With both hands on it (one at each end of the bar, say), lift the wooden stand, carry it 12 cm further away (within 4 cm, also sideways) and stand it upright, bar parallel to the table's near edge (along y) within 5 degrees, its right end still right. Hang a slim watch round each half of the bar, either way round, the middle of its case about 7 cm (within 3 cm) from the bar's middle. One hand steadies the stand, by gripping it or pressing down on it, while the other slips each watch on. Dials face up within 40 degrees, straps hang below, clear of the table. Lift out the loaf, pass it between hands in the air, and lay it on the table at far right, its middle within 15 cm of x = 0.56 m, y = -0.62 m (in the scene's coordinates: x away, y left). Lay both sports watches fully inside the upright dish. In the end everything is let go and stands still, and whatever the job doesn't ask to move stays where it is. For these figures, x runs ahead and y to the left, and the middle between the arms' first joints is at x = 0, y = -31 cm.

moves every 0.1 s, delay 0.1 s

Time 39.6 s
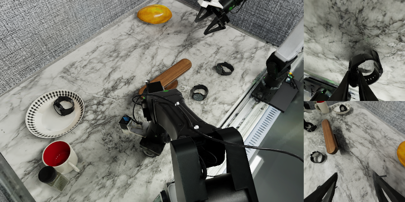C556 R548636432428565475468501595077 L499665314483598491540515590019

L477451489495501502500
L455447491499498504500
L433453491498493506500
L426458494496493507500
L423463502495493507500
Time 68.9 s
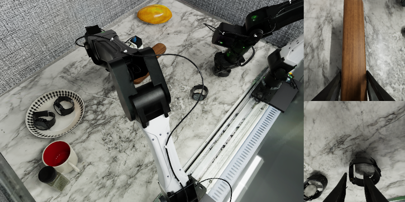C556 R568666401482597516591510539035 L481656390537583542575500434050

R495500500
R496501499
R496501499
R497501500
R498501500
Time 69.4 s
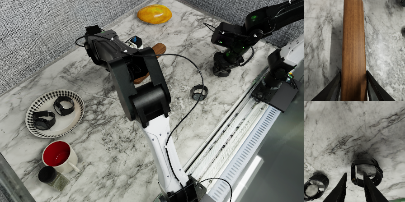C556 R567666401481597516591511540035 L481656390537583542575500434050

hold
hold
hold
hold
R501500500500500499491
R501500500500500499491
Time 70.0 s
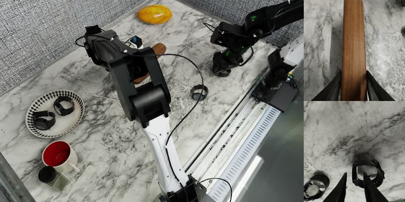C556 R567667401480597515591512540032 L481656390537583542575500434050

R500500500500500499482
R500499500500500499483
R500499500500500500486
R500498500500500500490
R499498500500500500492
